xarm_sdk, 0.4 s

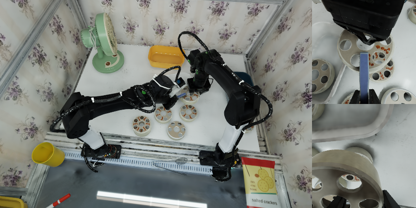R 299 -167 149, -3 -2 -100, 19 -98 1, 43. L 246 -62 176, 41 -62 -67, -83 -56 0, 10. Camera -196 8 894, 49 3 -87, 7 -100 0
right.set_servo_cartesian([298.9, -167.0, 148.8, 179.2, 2.0, 10.7])
right.set_gripper_position(405)
left.set_servo_cartesian([245.9, -61.8, 175.7, -179.9, -48.2, -56.3])
left.set_gripper_position(95)

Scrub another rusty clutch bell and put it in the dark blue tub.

right.set_servo_cartesian([298.4, -167.4, 149.9, 179.6, 0.3, 9.6])
right.set_gripper_position(0)
left.set_servo_cartesian([238.1, -55.9, 181.3, -180.2, -48.8, -56.6])
left.set_gripper_position(0)
